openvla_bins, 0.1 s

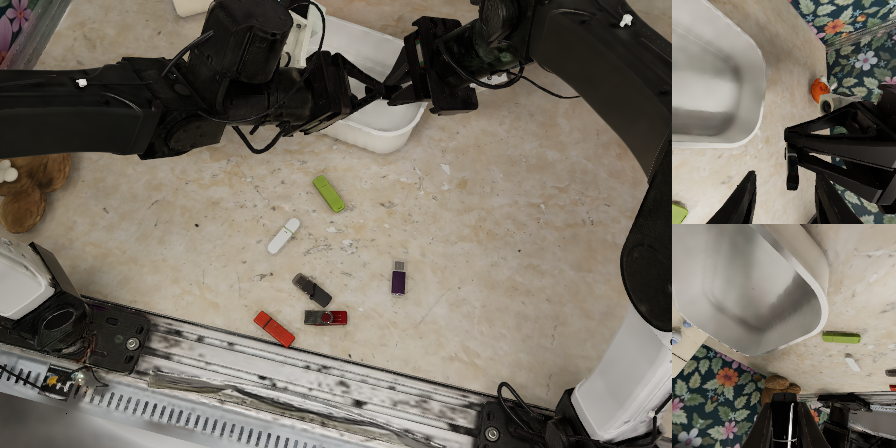R 73 -160 701, -58 14 81, 19 98 -4, 16. L 30 -149 683, 79 -13 59, 57 -16 -80, 42. Camera 733, 0 -40 -92

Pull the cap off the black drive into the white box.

128 128 128 128 128 128 0 130 127 127 128 128 128 101
